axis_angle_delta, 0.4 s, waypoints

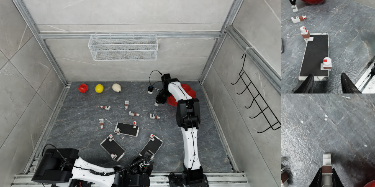R 500 -187 50, 16 30 -94, 88 -48 -1, 16. L 88 -96 73, 66 -53 -53, -63 -78 0, 44. Camera -122 -57 879, 65 0 -76, -1 -100 0

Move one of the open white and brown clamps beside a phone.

right position: -1.5 -0.2 2.4; rotation: 0.02 1.00 0.01 0.8; gripper: 0.0
left position: 0.0 0.0 0.0
